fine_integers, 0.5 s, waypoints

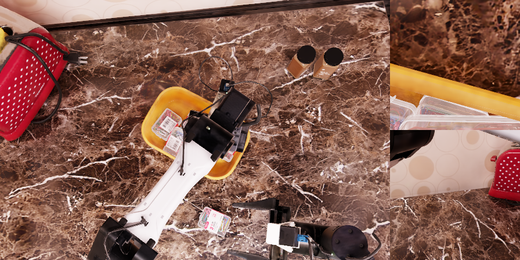R 201 -54 221, 24 97 -1, 97 -24 -2, 76. L 428 -53 50, 30 -11 -95, -34 -94 0, 87. Camera 232 16 951, 22 -2 -98, -11 -99 -1
20055,-5356,22087,-14068,-10771,-13687,7570,42793,-5320,5012,29987,-5304,4961,8744

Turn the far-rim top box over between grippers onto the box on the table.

20047,-5354,22078,-14068,-10772,-13688,7671,42772,-5325,5102,30032,-5229,4904,5788
